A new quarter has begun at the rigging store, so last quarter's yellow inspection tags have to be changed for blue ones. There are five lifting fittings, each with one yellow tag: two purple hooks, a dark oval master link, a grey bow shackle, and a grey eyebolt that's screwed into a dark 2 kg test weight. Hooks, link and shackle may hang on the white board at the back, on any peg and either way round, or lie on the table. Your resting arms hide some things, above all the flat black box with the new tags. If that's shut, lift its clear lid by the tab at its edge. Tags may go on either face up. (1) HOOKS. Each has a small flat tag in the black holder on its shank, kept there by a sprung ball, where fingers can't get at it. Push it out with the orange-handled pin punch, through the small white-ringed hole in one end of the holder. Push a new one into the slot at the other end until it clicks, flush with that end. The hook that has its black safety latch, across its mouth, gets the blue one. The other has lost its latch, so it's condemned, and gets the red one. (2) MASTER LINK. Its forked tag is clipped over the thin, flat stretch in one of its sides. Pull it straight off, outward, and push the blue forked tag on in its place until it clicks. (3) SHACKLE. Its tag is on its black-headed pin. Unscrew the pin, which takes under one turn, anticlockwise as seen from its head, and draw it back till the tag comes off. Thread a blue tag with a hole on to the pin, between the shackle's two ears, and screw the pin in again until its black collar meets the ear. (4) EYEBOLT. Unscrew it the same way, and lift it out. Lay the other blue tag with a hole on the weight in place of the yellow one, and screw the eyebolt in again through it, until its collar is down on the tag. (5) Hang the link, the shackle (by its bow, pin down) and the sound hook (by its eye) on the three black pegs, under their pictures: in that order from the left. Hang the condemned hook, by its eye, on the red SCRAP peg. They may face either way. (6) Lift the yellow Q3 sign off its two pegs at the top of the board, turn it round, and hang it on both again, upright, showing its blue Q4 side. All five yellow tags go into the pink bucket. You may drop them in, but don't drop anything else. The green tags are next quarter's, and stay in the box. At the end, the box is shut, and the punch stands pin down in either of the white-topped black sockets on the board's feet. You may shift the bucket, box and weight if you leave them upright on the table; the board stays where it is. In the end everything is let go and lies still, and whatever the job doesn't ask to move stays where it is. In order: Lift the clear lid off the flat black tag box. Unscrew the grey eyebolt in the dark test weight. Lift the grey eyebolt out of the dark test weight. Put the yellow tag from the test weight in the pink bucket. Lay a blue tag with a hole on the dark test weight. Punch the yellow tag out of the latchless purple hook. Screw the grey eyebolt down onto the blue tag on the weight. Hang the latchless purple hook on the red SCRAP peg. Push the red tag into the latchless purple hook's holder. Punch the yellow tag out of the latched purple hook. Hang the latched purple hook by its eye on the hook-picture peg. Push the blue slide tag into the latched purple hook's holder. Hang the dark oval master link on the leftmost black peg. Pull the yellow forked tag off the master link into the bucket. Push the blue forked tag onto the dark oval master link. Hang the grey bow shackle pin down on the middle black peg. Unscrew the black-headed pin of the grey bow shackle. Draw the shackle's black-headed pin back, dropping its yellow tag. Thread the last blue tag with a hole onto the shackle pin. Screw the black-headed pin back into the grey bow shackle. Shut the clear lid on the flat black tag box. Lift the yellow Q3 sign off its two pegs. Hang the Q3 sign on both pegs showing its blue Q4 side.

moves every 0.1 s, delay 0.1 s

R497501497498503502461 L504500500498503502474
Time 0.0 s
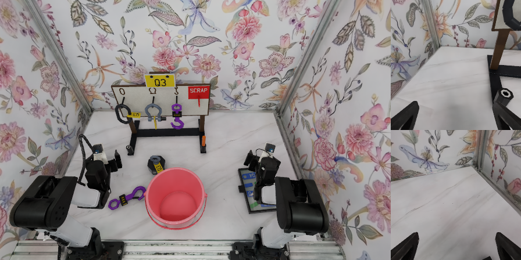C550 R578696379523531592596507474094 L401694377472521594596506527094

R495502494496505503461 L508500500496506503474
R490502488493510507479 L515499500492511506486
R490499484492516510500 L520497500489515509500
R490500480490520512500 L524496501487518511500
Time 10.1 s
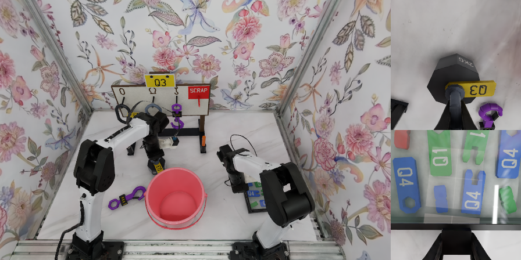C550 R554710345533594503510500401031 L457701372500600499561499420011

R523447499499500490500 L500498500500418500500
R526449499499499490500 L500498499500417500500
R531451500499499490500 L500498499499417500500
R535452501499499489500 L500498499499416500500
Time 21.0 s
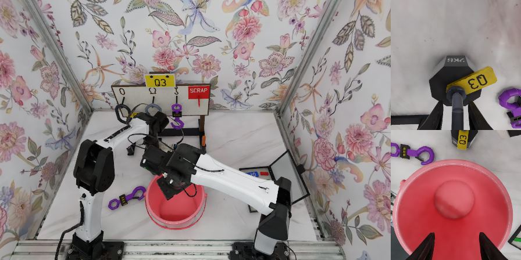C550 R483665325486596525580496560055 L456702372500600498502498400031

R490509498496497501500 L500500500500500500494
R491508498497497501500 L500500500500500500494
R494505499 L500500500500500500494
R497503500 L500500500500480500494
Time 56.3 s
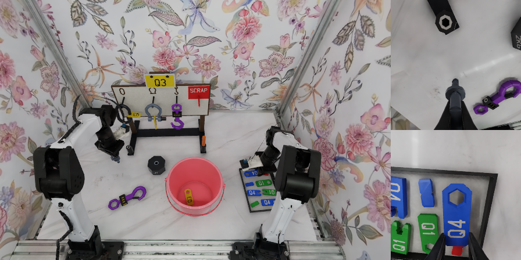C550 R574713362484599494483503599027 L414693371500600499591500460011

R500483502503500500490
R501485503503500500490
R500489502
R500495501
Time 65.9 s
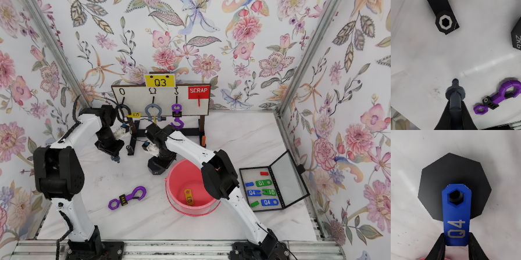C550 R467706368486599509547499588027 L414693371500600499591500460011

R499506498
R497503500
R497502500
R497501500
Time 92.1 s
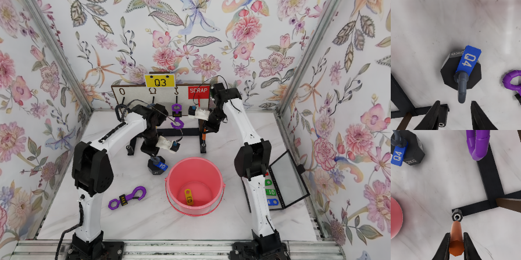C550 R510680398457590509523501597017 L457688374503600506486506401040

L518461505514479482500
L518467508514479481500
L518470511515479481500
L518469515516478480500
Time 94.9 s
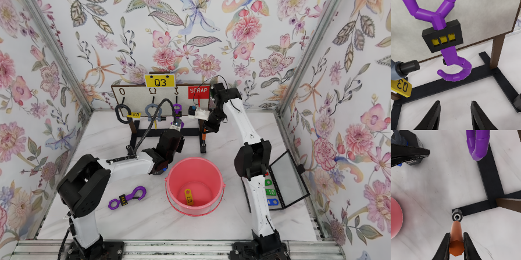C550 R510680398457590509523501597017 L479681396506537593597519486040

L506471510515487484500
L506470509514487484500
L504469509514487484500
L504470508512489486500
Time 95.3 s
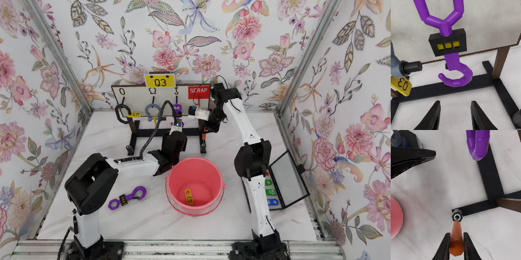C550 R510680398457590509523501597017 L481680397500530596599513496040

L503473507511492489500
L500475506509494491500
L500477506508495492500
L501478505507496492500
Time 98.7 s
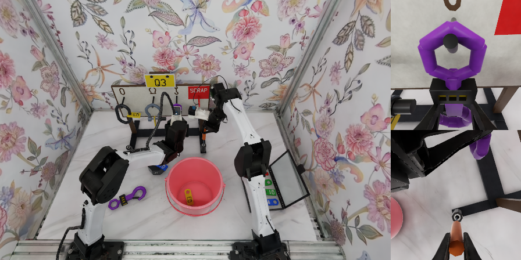C550 R510680398457590509523501597017 L482674412497519598600502503040

L500500500500500499460
L500500500500500499460
L500500500500500499481
L501500500500500500482
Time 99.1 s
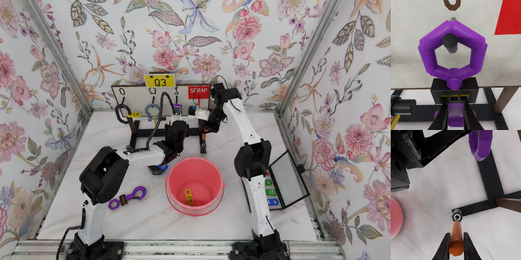C550 R510680398457590509523501597017 L482674412497519598600502503020

L500500500500500500482
L500496500
L501492500
L501488500
L500484500
L500486499
L499487499
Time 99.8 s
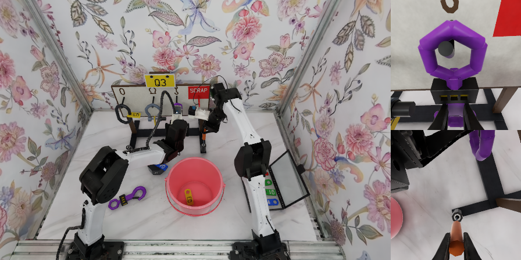C550 R510680398457590509523501597017 L482673412497520598600503503020

L500487492
L502487486502500498490
L502487482
L500486478
L500484474
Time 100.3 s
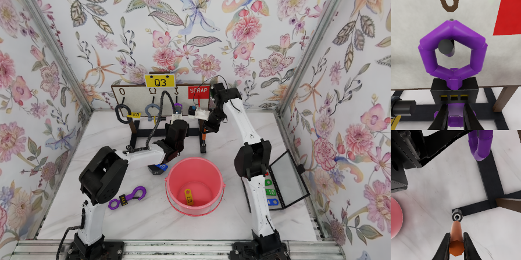C550 R510680398457590509523501597017 L482673411496520598600503503020

L501483473
L503484473
L503487475
L500486479
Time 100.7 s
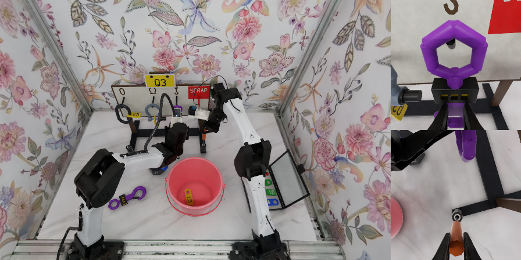C550 R510680398457590509523501597017 L483673405498521598600504501020

L496481482503498497490
L494477483504498496490
L494475482504498496490
L496477484504498496490
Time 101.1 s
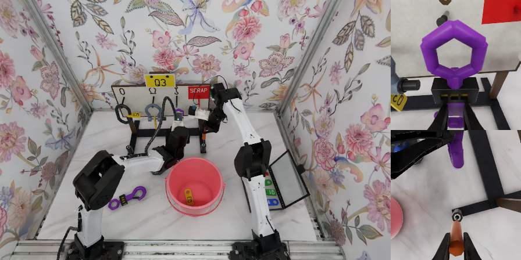C550 R510680398457590509523501597017 L483674402498522598600505501020

L496478487504498496490
L496480490504497496490
L495481491503497496490
L495481491503498496490
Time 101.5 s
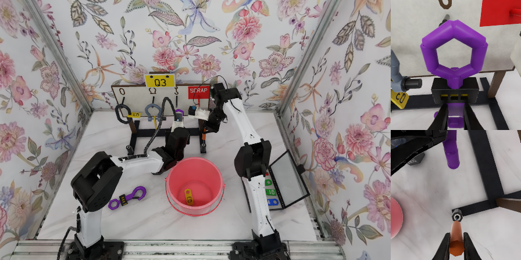C550 R510680398457590509523501597017 L483673401498522598600505501020

L496481491503498496490
L497482492504498496490
L498487495503498497490
L498496498
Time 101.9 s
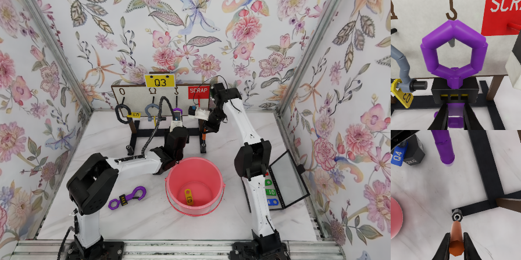C550 R510680398457590509523501597017 L483668399497519598600502503020

L499502501
L500503501
hold
hold
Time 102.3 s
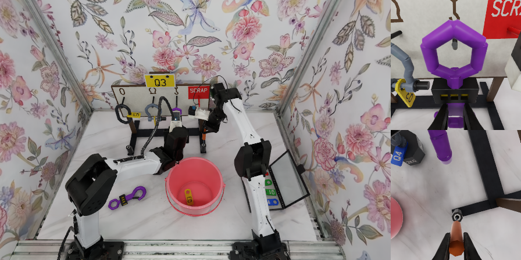C550 R510680398457590509523501597017 L482668399496518598600501503020

hold
L500502501
L500502501
L501503500
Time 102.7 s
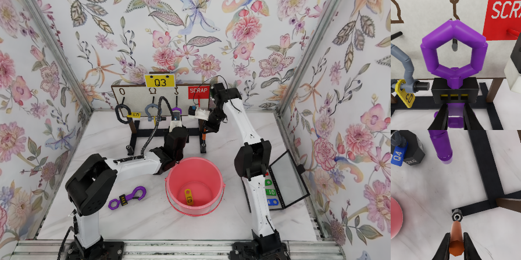C550 R510680398457590509523501597017 L483667399496518598600501503020

L501503500
L501503500
L500503501
L501503500
L501502500
L501502500
L500502501
L500502501
L501502500
R504492493500502502490 L504496492498502498490
R507484485499505504490 L507490484497503495490
R509473475499508507490 L510483474495505491490
R509465470499510510490 L512473465495506488490
R509462473500512512490 L511465461495506485490
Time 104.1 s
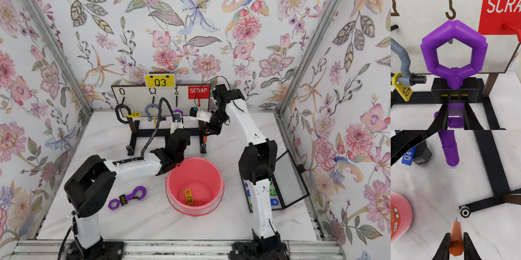C550 R512675390454589508527505596017 L486667394501522597600496500020

R505472484500510511490 L506471471496505487490
R503477484499510511490 L504479470495504488490
R503480480497511511490 L505486467493505489490
R505478472496512512490 L506486461492505488490
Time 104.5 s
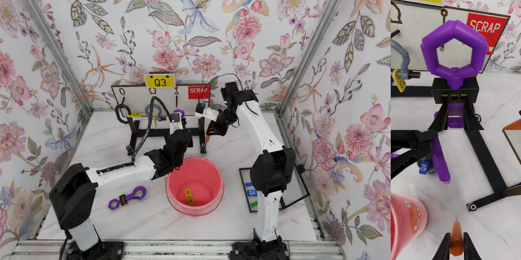C550 R515665383447584513535507593017 L489659385508525597598483496020

R504477480498510510490 L505486467494505489490
R503473480499511511490 L504485466495504488490
R503475479498512512490 L503488465494504488490
R505477472495513513490 L504490460493505487490
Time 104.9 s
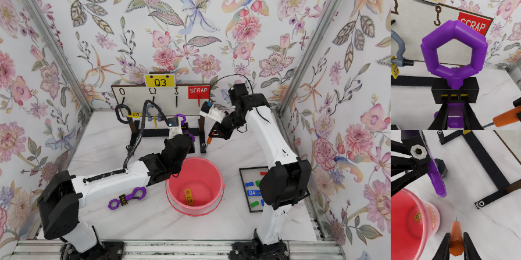C550 R516657374441579518543512589017 L492655374516528595596472492020

R504480480496510511490 L503490468494504490490
R503477480497510512490 L504490466494504489490
R502479478496511512490 L505492464494504488490
R504479472495513513490 L506493458493505486490
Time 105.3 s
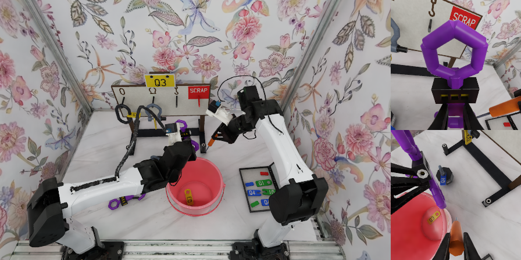C550 R518649366436573523551518584017 L495653364524530592591461489020

R503481480497510510490 L504493468495503489490
R503478481497511511490 L504493469495503489490
R504479480496511512490 L506495467494503488490
R506479475494513514490 L507497461493504487490
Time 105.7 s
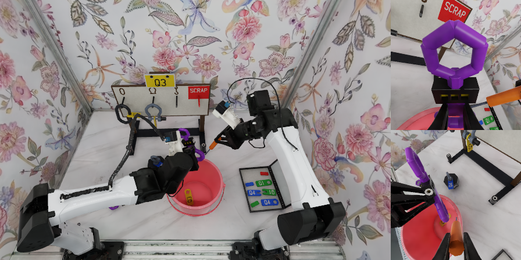C550 R520641357432567529557524578017 L499652353533532589585450486020

R504484483496510511490 L504496470495503490490
R503481482496510511490 L504496472495502489490
R504481481495510512490 L507498471495501488490
R507479477494513513490 L511499465494502486490
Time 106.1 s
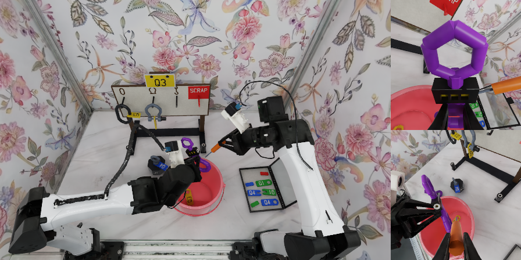C550 R522633348428560535562532572017 L504653343541533585579440485020

R505483483495510510490 L507497473496502489490
R505482482495509511490 L502495483497500490490
R506485484493509510490 L499492491498498491490
R508485484493510510490 L500490491499498491490
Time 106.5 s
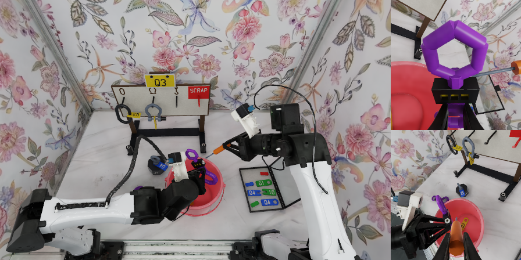C550 R525626341427553542565539565017 L508655334548534581573434485020

R506484483494508509490 L501490490499499492490
R504486487496506508490 L499491492500499494490
R500490490496506507490 L496492497500498496490
R498494492496505507490 L495492500501497497490
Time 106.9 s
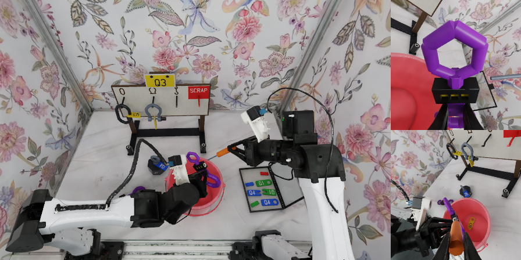C550 R527621335426549546567545559017 L510655331550533580570430485020

R497496493496505506490 L494492501501497497490
R497499497497504505490 L494492501501497498490
R495503504498503504490 L495492501
R495507510498503502490 L495493500
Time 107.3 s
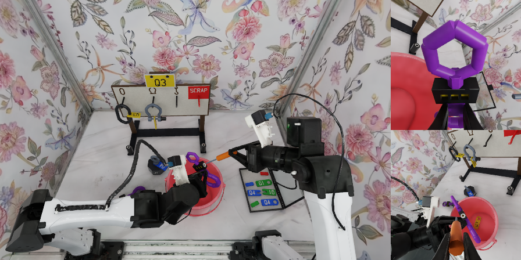C550 R526619330425546547566550556017 L510654331549532581569429486020

R494508513 L496493500
R495507515 L497494500
R497505515502503500490 L498497500
R499502514502503500490
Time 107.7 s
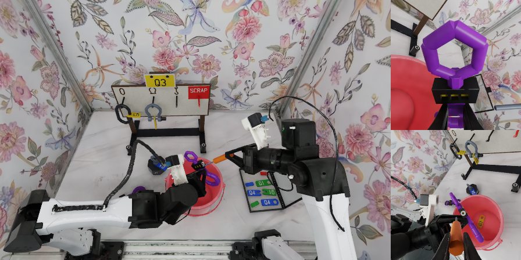C550 R524622330424547545565553555017 L509652331549530582568428486020

R500500513502503500490
R500500512502503499490
R500500512502502499490
R500500511502502499490
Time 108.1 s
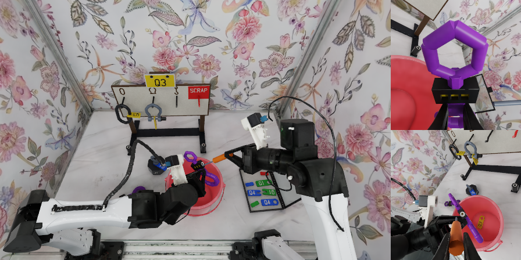C550 R524622331425547546566552554017 L508653331548531582569429487020

R501501510 L502498500
R501501507 L502498500
R500501504 L502498500
R500501502
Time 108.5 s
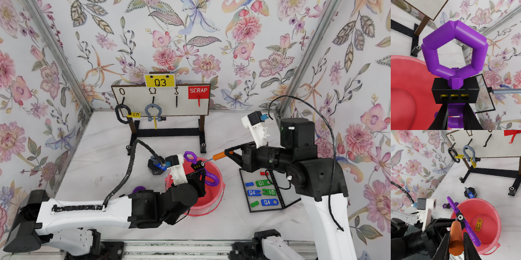C550 R524621333426546549567550555017 L508653331548531582569429486020

R500502501
hold
hold
hold
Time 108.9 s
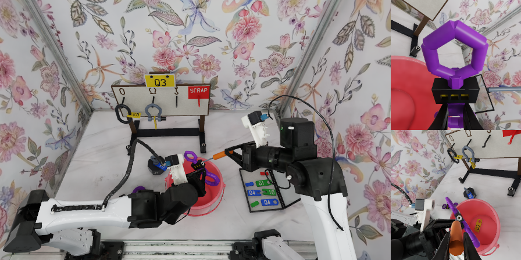C550 R524622333426546549567550554017 L508652331548531582568428486020

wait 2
R502502500500500501490
R503504501500500502490
R504505501500500503490
R504504501501499504490
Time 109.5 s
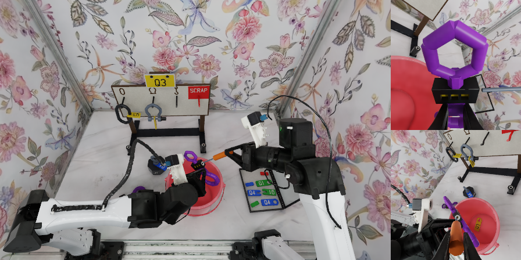C550 R525624334426547548568552552017 L508652331548531582568428486020

R503502499503498505490
R502499497504497504490
R500496496505497503490
R498494496504497502490
